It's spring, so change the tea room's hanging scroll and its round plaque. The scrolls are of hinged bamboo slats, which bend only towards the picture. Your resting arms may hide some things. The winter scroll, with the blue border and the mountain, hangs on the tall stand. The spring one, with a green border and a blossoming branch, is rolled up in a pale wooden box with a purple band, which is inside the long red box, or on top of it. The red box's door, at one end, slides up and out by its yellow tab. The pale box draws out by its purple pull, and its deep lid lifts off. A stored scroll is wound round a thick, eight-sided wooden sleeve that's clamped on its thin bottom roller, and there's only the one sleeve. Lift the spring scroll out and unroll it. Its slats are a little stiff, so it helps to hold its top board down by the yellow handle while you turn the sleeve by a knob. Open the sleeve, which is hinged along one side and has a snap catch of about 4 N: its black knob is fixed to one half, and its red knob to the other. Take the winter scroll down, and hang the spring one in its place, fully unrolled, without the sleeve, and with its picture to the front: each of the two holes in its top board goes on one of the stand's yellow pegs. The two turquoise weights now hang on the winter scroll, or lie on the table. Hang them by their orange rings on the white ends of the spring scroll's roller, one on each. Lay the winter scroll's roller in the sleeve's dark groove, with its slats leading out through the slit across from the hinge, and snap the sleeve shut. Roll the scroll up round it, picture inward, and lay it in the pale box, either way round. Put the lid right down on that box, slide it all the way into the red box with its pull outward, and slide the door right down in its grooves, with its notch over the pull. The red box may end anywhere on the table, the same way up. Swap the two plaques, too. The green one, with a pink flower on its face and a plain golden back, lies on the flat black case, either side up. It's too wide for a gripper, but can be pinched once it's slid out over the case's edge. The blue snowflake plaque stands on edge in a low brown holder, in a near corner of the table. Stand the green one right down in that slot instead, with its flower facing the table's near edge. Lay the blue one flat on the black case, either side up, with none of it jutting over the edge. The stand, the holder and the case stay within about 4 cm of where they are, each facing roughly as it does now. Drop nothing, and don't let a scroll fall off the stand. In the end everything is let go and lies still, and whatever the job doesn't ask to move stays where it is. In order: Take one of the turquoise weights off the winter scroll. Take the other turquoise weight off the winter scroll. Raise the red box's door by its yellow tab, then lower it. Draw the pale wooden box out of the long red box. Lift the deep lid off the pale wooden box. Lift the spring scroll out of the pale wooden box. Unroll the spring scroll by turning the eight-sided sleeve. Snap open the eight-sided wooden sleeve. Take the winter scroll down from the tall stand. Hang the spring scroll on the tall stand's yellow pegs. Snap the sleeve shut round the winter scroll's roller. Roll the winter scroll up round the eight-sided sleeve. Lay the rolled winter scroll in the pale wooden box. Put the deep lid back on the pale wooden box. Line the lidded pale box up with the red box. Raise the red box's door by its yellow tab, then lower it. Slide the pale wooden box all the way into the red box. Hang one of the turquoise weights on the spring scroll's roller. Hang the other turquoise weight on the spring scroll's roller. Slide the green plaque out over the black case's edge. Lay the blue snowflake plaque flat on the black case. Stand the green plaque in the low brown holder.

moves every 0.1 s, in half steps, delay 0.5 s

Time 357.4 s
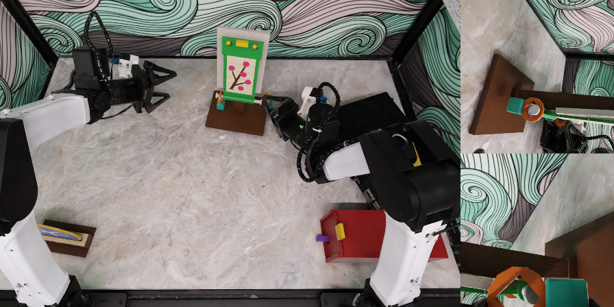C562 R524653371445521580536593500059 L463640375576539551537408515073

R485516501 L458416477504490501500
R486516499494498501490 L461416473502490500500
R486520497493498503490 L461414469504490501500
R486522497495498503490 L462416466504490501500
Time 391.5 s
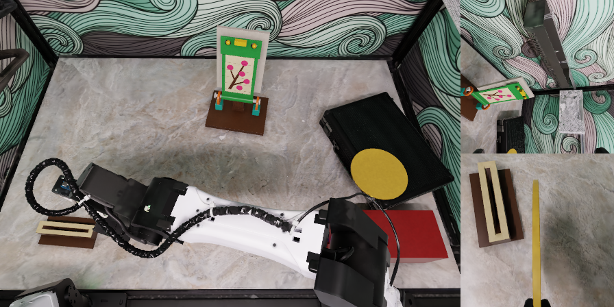C562 R440642295442577526529490595004 L431563331551526582536407508073

R582464529513518488496
R583462532513518488496
R588466531513520486496
R603468534514522482496
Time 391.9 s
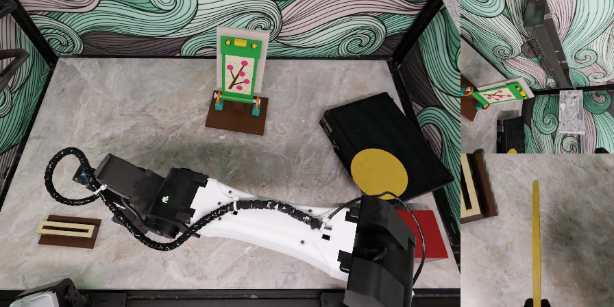C562 R451640300449580532535485592004 L431563331551526582536407508073

R586468526513518486496
R588466529513518484496
R592468529514518482496
R606470532514520481496
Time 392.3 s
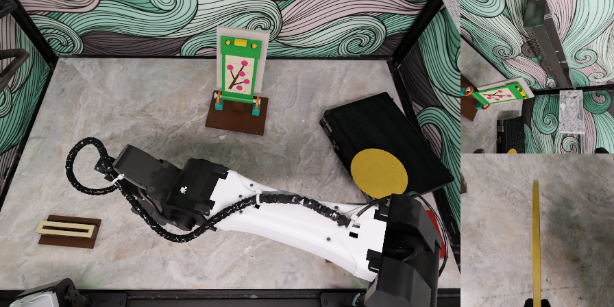C562 R461638305458582538541480589004 L431563331551526582536407508073

R589472525513518484496
R589470525513518484496
R590470527514518482496
R606472532513520478496
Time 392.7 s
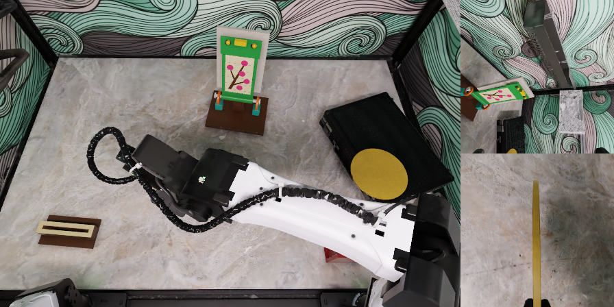C562 R471636309467584543545474585004 L431563331551526582536407508073

R588472527512518482496
R591474525514518482496
R595478524514518481496
R606478528515520477496
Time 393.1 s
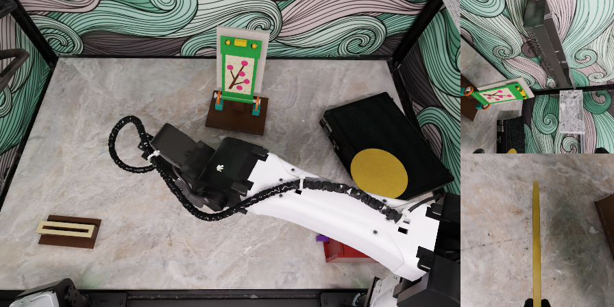C562 R482635314478585548550467580004 L431563331551526582536407508073

R587476524514516482496
R589476525514518481496
R593480524514518481496
R606482528515520477496
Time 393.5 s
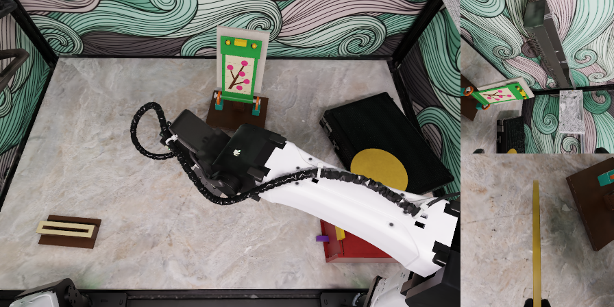C562 R493634319489585552553461575004 L431563331551526582536407508073

R590482521514516481496
R587480522514516481496
R589482523515516479496
R603484528515520477496
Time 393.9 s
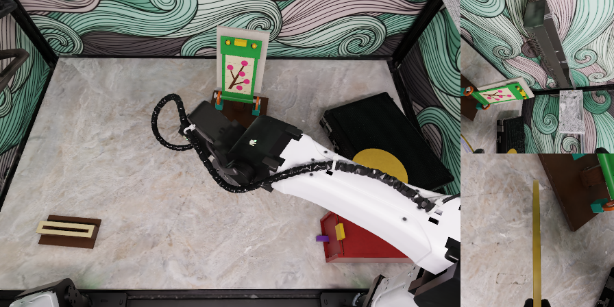C562 R504634324500584554555455570004 L431563331551526582536407508073

R587482522514516481496
R585480522517516479496
R587480522517516479496
R598482529517518477496
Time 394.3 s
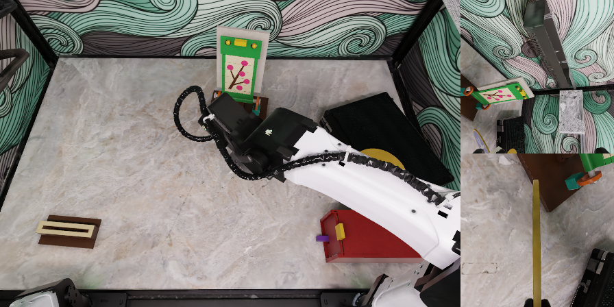C562 R514634328510582556557449565004 L431563331551526582536407508073

R583480524516516481496
R583478524519516479496
R585476524519516477496
R596480528517518475496
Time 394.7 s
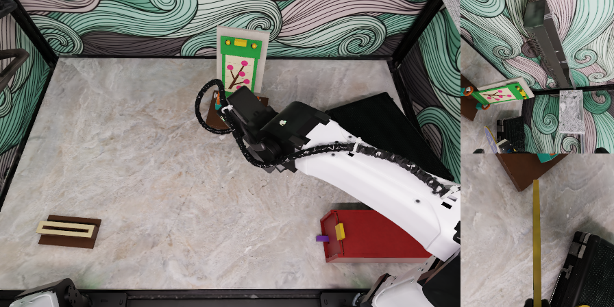C562 R526636333522580556556442559004 L431563331551526582536407508073

R581476521517516479496
R581476521517516479496
R583480524517516477496
R594484528516518473496
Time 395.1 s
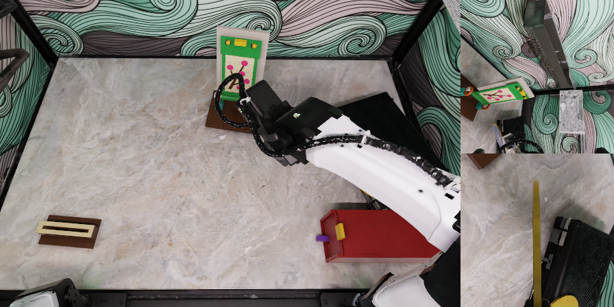C562 R537637338533576556556436553004 L431563331551526582536407508073

R581482521515516477496
R579484521514516474496
R581490521514516474496
R593494526512518470496
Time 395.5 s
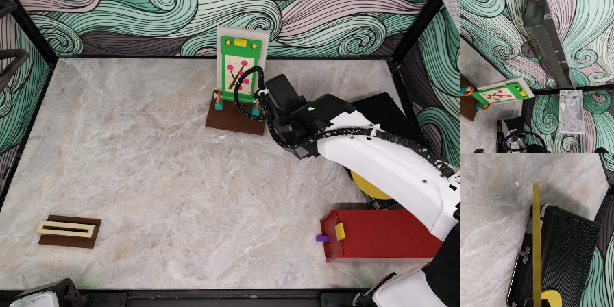C562 R547637342542572556555431547004 L431563331551526582536407508073

R580496519510516473496
R579494521510516473496
R579490521512518472496
R591492525512520470496
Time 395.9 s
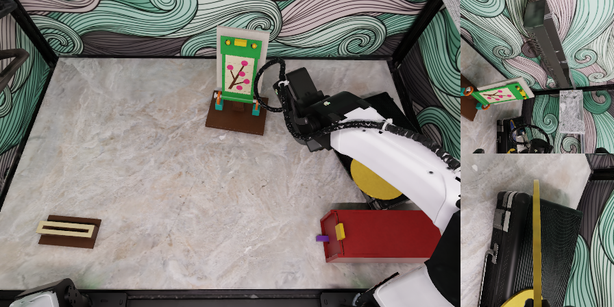C562 R559637348552565556553425540004 L431563331551526582536407508073

R576492516512518474496
R570500507511516476496
R561502501511514476496
R559508500509514477496
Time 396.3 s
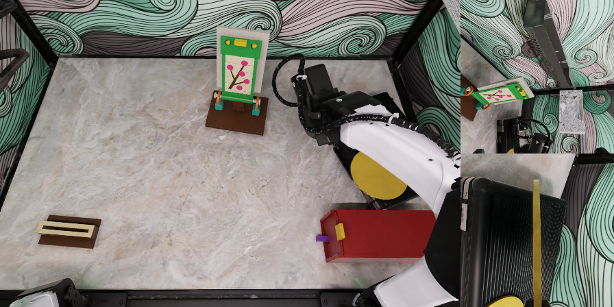C562 R570638352560560553549420535004 L431563331551526582536407508073

R557506500509516477496
R550500496510514480496
R536494493510512484496
R524496491509510486496
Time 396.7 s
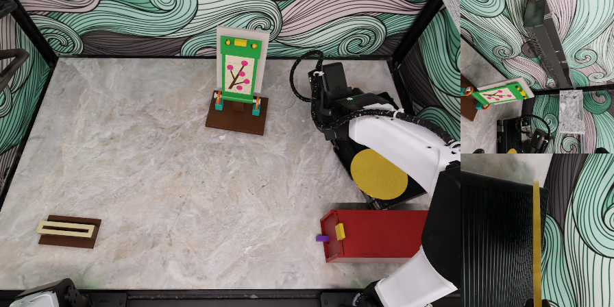C562 R582640356569552550544415529004 L431563331551526582536407508073

R516498491508508489496
R515506487506508489496
R515508485504508489496
R515508485504508491496
